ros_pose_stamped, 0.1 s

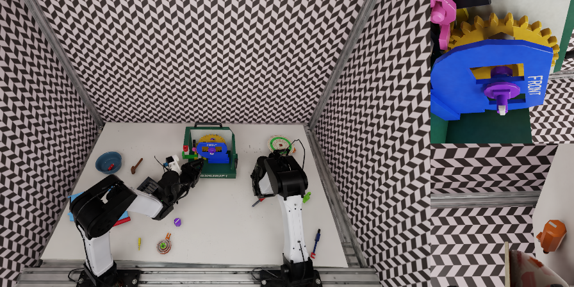R 490 -373 65, 64 -77 0, 2 1 -100, 55. L 393 6 142, 83 -55 -7, -1 -14 99, 19. Camera -109 -52 870, 64 0 -77, 0 -100 0
right_pose: {position: {x: 0.4902, y: -0.3734, z: 0.0653}, orientation: {x: -0.234, y: 0.667, z: -0.662, w: 0.248}}
right_gripper: {position: 0.0547}
left_pose: {position: {x: 0.3927, y: 0.0056, z: 0.1415}, orientation: {x: 0.664, y: 0.309, z: 0.359, w: 0.579}}
left_gripper: {position: 0.0191}

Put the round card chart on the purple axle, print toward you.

right_pose: {position: {x: 0.4902, y: -0.3735, z: 0.0650}, orientation: {x: -0.234, y: 0.668, z: -0.662, w: 0.247}}
right_gripper: {position: 0.0556}
left_pose: {position: {x: 0.3927, y: 0.0056, z: 0.1418}, orientation: {x: 0.663, y: 0.309, z: 0.360, w: 0.579}}
left_gripper: {position: 0.0186}
